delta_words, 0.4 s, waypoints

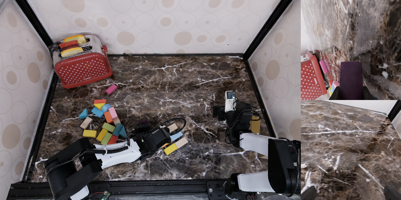R 377 773 398, 10 49 87, 98 -19 0, 93. L -33 792 287, -14 64 76, 9 77 -63, 29. Camera 836, 1 88 48, 100 -1 0

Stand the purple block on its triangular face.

R open 1 L right 1 down 13 away 16 tipaway 8 ccw 3 close 11
